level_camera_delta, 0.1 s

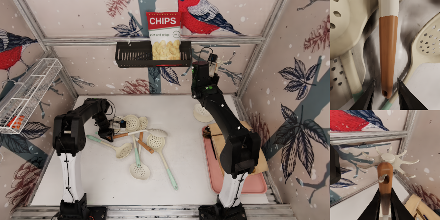R 223 524 652, 50 28 82, 86 -3 -51, 19. L -311 852 499, 20 96 -21, 10 -23 -97, 41. Camera 874, 0 77 64, 100 0 0

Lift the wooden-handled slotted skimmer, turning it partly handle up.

R500498499500500500481 L500500500500500500499
